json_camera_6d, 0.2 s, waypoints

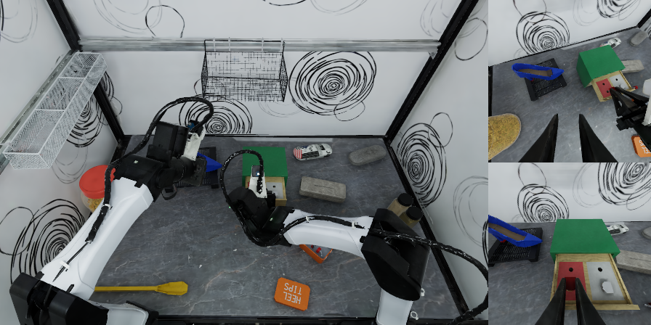R 36 80 846, 1 -42 91, 100 2 -1, 15. L -125 9 745, 23 -4 97, 94 26 -22, 30. Camera 861, 1 -64 -76
{"right": {"position": [0.036, 0.080, 0.846], "rotation": [0.013, -0.906, -0.424, 1.000, 0.018, -0.006], "gripper": 0.015}, "left": {"position": [-0.125, 0.009, 0.745], "rotation": [0.246, -0.964, -0.104, 0.940, 0.263, -0.215], "gripper": 0.030}}

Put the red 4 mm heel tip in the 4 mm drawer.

{"right": {"position": [0.036, 0.080, 0.846], "rotation": [0.014, -0.905, -0.424, 1.000, 0.019, -0.006], "gripper": 0.000}, "left": {"position": [-0.125, 0.009, 0.745], "rotation": [0.246, -0.964, -0.102, 0.940, 0.263, -0.216], "gripper": 0.030}}
